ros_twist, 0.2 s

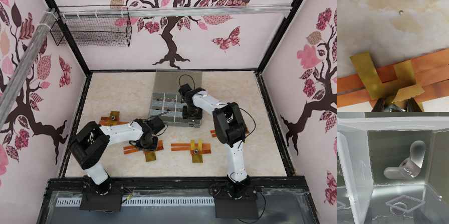R 376 -119 39, 9 -5 -99, -7 -100 5, 45. L 199 108 25, 5 0 -100, -7 -100 0, 25. Camera -180 -25 995, 53 3 -85, 3 -100 -2

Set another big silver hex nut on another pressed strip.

right_twist: {linear: {x: 0.001, y: -0.001, z: -0.003}, angular: {x: 0.00, y: -0.01, z: -0.01}}
right_gripper: {position: 0.046}
left_twist: {linear: {x: 0.001, y: -0.001, z: 0.010}, angular: {x: -0.02, y: -0.02, z: 0.00}}
left_gripper: {position: 0.010}
